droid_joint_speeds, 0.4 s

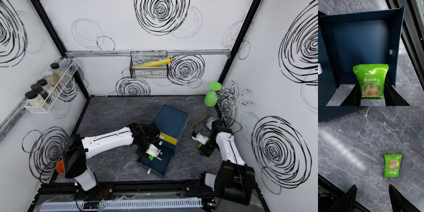R joints -16 68 45 -63 -9 -62, 188 -332 86, 10 12 -99, 71 -70 -1, 60. L joints -59 97 77 -62 6 60, 162 6 116, -2 -18 -98, -87 48 -8, 39. Camera -158 -36 884, 67 -3 -74, -3 -100 1

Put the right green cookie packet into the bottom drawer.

[-0.12, 0.36, 0.14, 0.18, 0.01, -0.08, 0.35, 0.00, 0.00, 0.00, 0.00, 0.00, -0.01, 0.60]
